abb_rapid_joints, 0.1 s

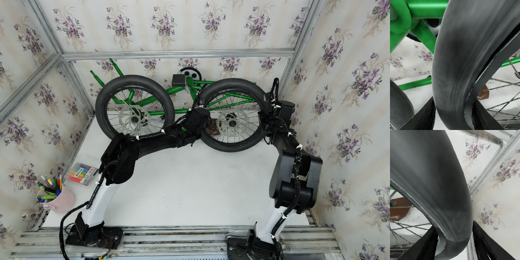R joints -13 102 73 5 -10 -22, 527 -381 234, 93 -1 -38, 10 -95 29, 58. L joints -46 131 108 -2 -41 -10, 515 -57 208, 95 -1 -32, -5 -99 -13, 56. Camera -156 -99 840, 67 5 -74, 8 -100 0
T_ROB_R: MoveAbsJ [-12.9,102.3,73.0,5.5,-9.5,-22.5], vmax, fine, tool0;
T_ROB_R: g_MoveTo 58.4;
T_ROB_L: MoveAbsJ [-46.3,130.8,107.8,-2.3,-41.3,-10.0], vmax, fine, tool0;
T_ROB_L: g_MoveTo 56.4;

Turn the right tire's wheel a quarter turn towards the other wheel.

T_ROB_R: MoveAbsJ [-13.1,98.7,73.6,1.1,-9.7,-22.6], vmax, fine, tool0;
T_ROB_R: g_MoveTo 17.6;
T_ROB_L: MoveAbsJ [-47.1,127.8,108.0,-6.0,-42.5,-10.8], vmax, fine, tool0;
T_ROB_L: g_MoveTo 15.5;
